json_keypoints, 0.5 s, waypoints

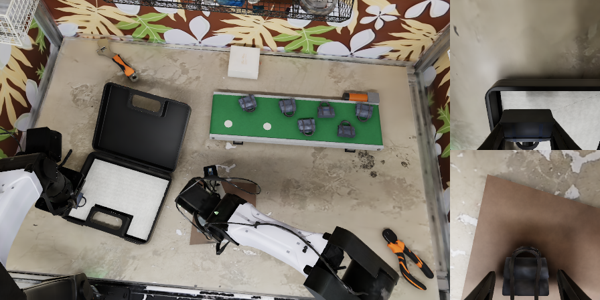R 230 18 24, 27 7 -96, 28 -96 1, 65. L 224 376 64, 1 10 -100, 97 -22 -1, 44. Camera 62 -3 875, 37 2 -93, 8 -100 1
{"right": {"points": [196.9, 9.9, 139.4, 217.8, 59.4, 23.9, 241.4, -22.6, 24.5]}, "left": {"points": [223.2, 363.9, 183.6, 255.7, 368.4, 63.8, 193.1, 382.6, 64.6]}}

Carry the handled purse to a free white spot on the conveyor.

{"right": {"points": [196.7, 9.6, 139.7, 220.6, 49.4, 24.3, 238.6, -13.7, 24.9]}, "left": {"points": [221.2, 335.1, 184.2, 249.4, 334.5, 64.5, 201.2, 358.0, 65.0]}}
